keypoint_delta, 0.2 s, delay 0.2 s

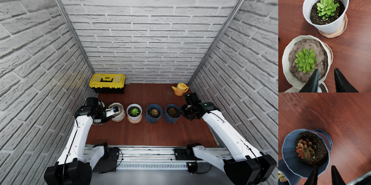R 347 622 298, 7 94 33, 71 18 -68, 26. L -194 627 285, 45 82 36, 31 23 -92, 24. Camera 802, 1 78 63, 100 -1 0

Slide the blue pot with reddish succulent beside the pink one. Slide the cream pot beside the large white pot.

R496451512484513489532505438 L492447518515506427503512499
